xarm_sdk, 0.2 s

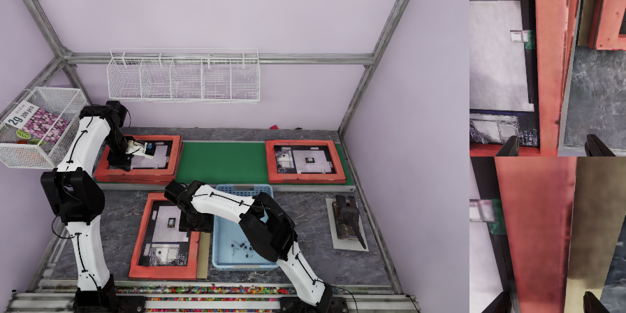R 242 68 28, 1 8 -100, 0 -100 -8, 56. L 443 322 154, 8 1 -100, -100 -2 -8, 57. Camera -108 -61 873, 63 0 -78, 0 -100 1
right.set_servo_cartesian([241.8, 67.9, 28.5, -175.6, -0.3, 0.0])
right.set_gripper_position(507)
left.set_servo_cartesian([442.6, 321.6, 154.2, -175.7, 0.2, -89.0])
left.set_gripper_position(512)

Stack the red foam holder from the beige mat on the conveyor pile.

right.set_servo_cartesian([239.8, 68.7, 28.3, -175.5, 0.0, 0.2])
right.set_gripper_position(515)
left.set_servo_cartesian([442.7, 321.7, 154.0, -175.6, 0.2, -89.0])
left.set_gripper_position(518)
